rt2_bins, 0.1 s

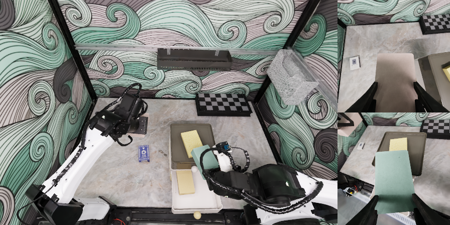R 106 -103 287, 61 34 -71, 33 -93 -16, 58. L 299 181 290, 62 -11 -78, -12 -99 5, 58. Camera -144 60 877, 66 -1 -75, 2 -100 2

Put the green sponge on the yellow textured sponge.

0 139 131 127 121 128 122 111 128 128 128 128 128 128 109
